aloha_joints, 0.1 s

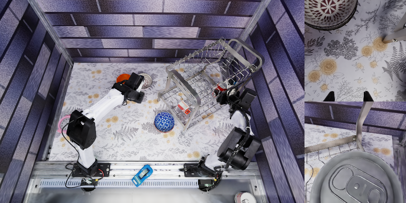R joints -29 89 54 1 -39 -23, 414 -426 164, 87 22 -44, 24 -97 -1, 65. L joints -33 109 91 -47 0 -9, 389 55 120, 37 -22 -90, -42 -91 5, 36. Camera -86 -17 980, 46 -1 -89, 0 -100 1
[-0.582, 1.905, 1.592, -0.818, -0.001, -0.158, 0.38, -0.514, 1.557, 0.939, 0.021, -0.679, -0.400, 0.69]

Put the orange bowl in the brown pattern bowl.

[-0.496, 1.962, 1.640, -0.738, 0.014, 0.106, 0.39, -0.514, 1.557, 0.939, 0.021, -0.679, -0.400, 0.53]
